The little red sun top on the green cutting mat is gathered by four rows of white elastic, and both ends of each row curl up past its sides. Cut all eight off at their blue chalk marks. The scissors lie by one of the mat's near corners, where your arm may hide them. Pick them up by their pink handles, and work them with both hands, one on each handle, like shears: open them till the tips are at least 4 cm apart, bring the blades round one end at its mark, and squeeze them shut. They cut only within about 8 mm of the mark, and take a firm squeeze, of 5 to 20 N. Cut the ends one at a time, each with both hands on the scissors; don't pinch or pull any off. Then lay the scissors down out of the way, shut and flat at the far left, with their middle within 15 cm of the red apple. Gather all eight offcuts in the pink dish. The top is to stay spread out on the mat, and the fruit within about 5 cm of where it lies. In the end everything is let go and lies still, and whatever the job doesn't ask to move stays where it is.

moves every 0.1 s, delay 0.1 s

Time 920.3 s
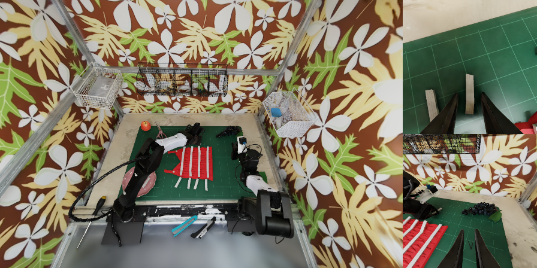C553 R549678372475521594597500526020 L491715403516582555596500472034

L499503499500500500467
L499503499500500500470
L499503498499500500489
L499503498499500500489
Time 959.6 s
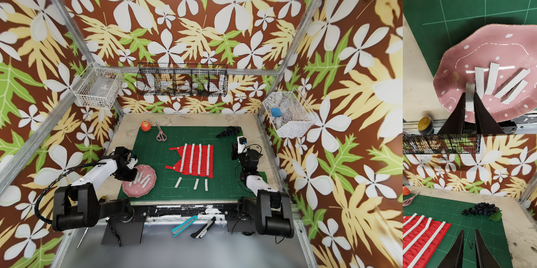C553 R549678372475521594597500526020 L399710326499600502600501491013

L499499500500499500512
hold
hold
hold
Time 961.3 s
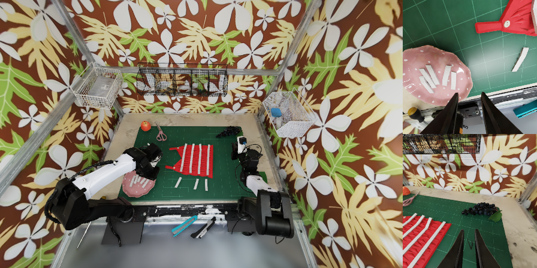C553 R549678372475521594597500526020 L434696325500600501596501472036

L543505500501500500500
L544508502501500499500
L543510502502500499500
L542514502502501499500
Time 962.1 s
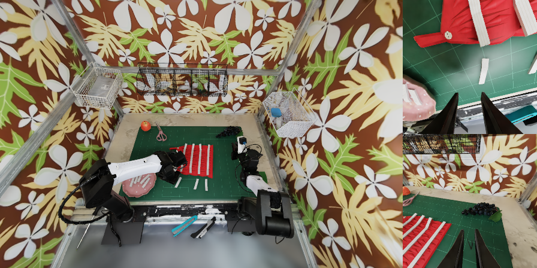C553 R549678372475521594597500526020 L460705323498600499593501464036

L515514503502501498500
L513516503
L510516501
L508516499501502500500
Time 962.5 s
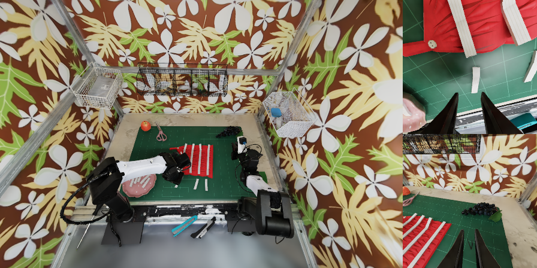C553 R549678372475521594597500526020 L463709324500600501593500464036

L505515498
L503515496
L501514496
L501514496499502502500
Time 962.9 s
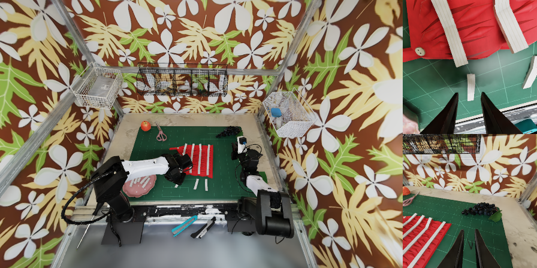C553 R549678372475521594597500526020 L466712324502600502593499463036

L500513496499502502500
L499511496
L498508495
L497507495
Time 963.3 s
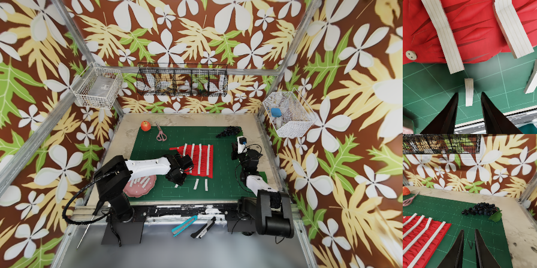C553 R549678372475521594597500526020 L467714325502600502593499463036

L497506494499501503500
L497506494499501503500
L496506494499501503500
L496505496
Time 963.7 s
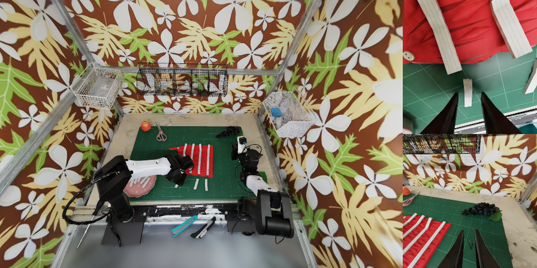C553 R549678372475521594597500526020 L467714324502600502593499462036

L496504498
L498502499
hold
hold
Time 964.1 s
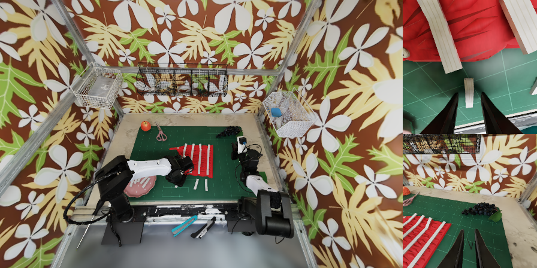C553 R549678372475521594597500526020 L466715323500600501592500462036

hold
hold
L500500500500500500464
L500500500500500500464
L500500500500500500486
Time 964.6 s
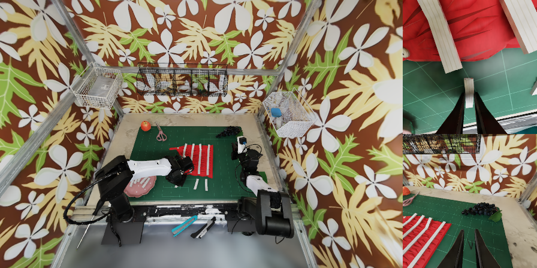C553 R549678372475521594597500526020 L466715323500600501592501462013

L500500500500500500490
L500500500500500500490
L500500500500500500490
L500489500
L500478500
L487463499500502500490
L477449499501503499490
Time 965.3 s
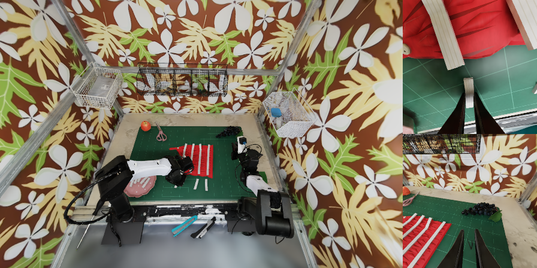C553 R549678372475521594597500526020 L465714323498600500592502462012

L465452498502504498490
L458462497501505498490
L455477495500505500490
L452488492498506502490
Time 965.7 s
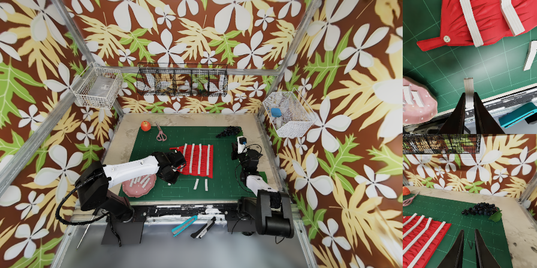C553 R549678372475521594597500526020 L456702323501600503592500460012

L453490492499507501490
L456491493500507500490
L457493493500508499490
L457495494500508499490
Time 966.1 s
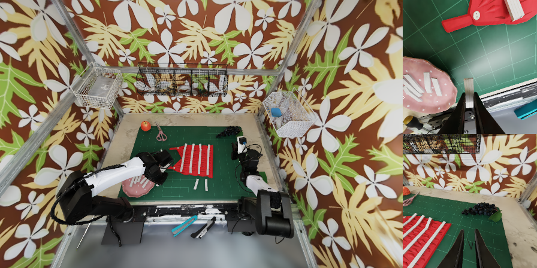C553 R549678372475521594597500526020 L441700321499600501591501458012

L458498494500508500490
L459501493500508499490
L462504494501509499490
L464506494501509499490
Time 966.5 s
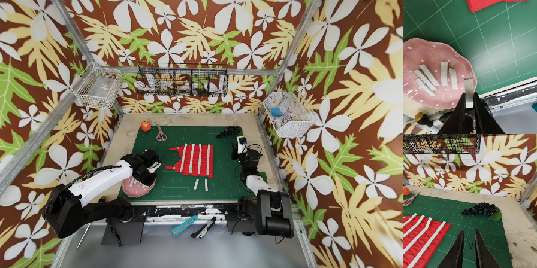C553 R549678372475521594597500526020 L427701319499600501590502457012

L476503496501509499490
L484506498501509499490
L489508500502508498490
L490510501502507498490
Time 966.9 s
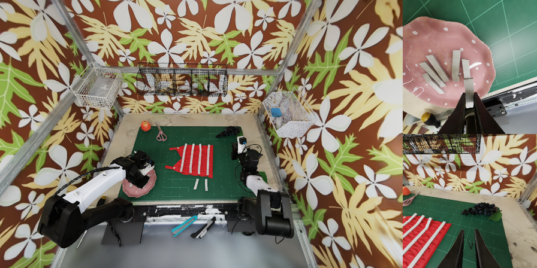C553 R549678372475521594597500526020 L417705316498600499588502452012

L492508504503505497490
L495505506504505497490
L497504506505504497490
L497503506504504497490
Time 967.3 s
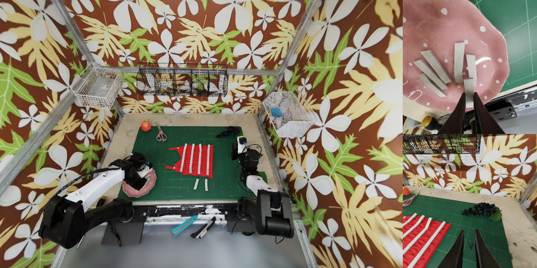C553 R549678372475521594597500526020 L414708316498600498587501450012

L497503506504503497490
L497503506504503498490
L499503505504503498490
L500500505504502498490
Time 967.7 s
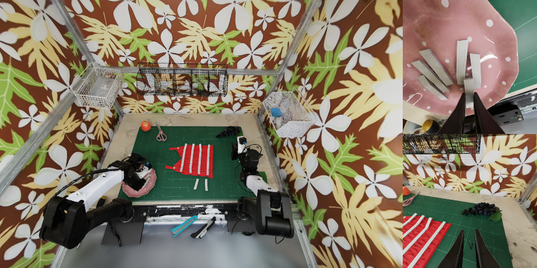C553 R549678372475521594597500526020 L413710316498600499586501449012

L501498506504502498490
L501497506504501498490
L501497505503501498490
L501497505503501498490
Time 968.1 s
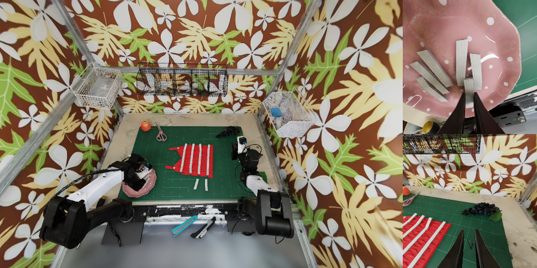C553 R549678372475521594597500526020 L412711316498600500585501448012

L502497504503501498490
L502498503
L502499502
hold
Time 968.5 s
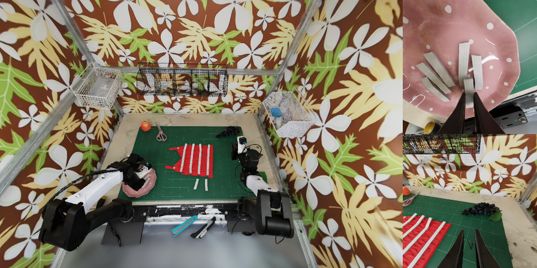C553 R549678372475521594597500526020 L412710317499600502585502447012

hold
hold
L501500499499500499515
L501500499499500499515
L501500499499500499512
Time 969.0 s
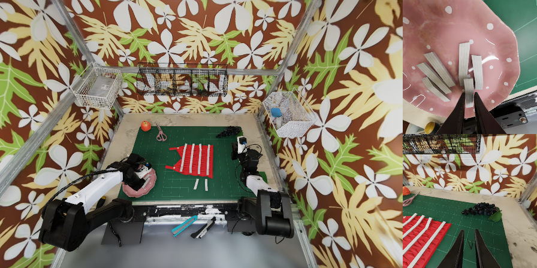C553 R549678372475521594597500526020 L412710317499600502585502447019

hold
hold
hold
L506488501500499500500
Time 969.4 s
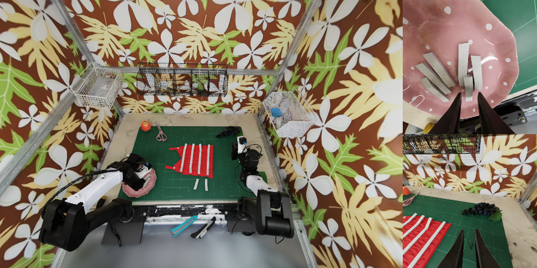C553 R549678372475521594597500526020 L412710317500600502585501447025

L511477501500498500500
L523470503500496500500
L532470502500494500500
L536474499499492500500
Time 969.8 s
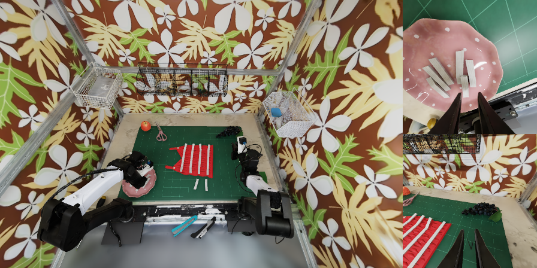C553 R549678372475521594597500526020 L419703319501600504584502445025

L537481497498490501511
L538485498498489501511
L539487500499489501506
L540489501499488501500
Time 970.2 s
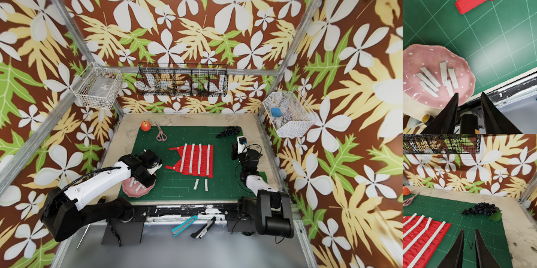C553 R549678372475521594597500526020 L431698318501600502585501447036

L542491502500488501500
L542492503500489501500
L543495503501490500500
L544496504502490500500
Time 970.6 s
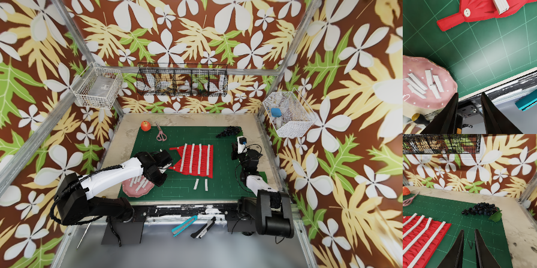C553 R549678372475521594597500526020 L445697319499600500588501452036

L545497504502490500500
L546499505502491499500
L546501506502491499500
L545502505502491499500
